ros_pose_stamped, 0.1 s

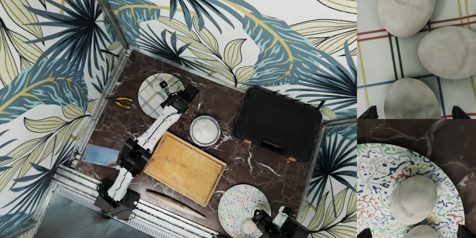R 196 -341 75, 16 -7 -98, -35 -94 1, 82. L 523 264 38, 24 37 -90, 86 -51 2, 78. Camera 331 141 909, 14 6 -99, 42 -91 0
right_pose: {position: {x: 0.1955, y: -0.3407, z: 0.0749}, orientation: {x: 0.980, y: -0.177, z: 0.085, w: 0.019}}
right_gripper: {position: 0.0817}
left_pose: {position: {x: 0.5226, y: 0.2642, z: 0.0385}, orientation: {x: -0.845, y: -0.487, z: -0.198, w: 0.102}}
left_gripper: {position: 0.0776}

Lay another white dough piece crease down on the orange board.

right_pose: {position: {x: 0.1954, y: -0.3402, z: 0.0750}, orientation: {x: 0.981, y: -0.176, z: 0.083, w: 0.020}}
right_gripper: {position: 0.0823}
left_pose: {position: {x: 0.5210, y: 0.2655, z: 0.0269}, orientation: {x: -0.847, y: -0.486, z: -0.189, w: 0.106}}
left_gripper: {position: 0.0781}
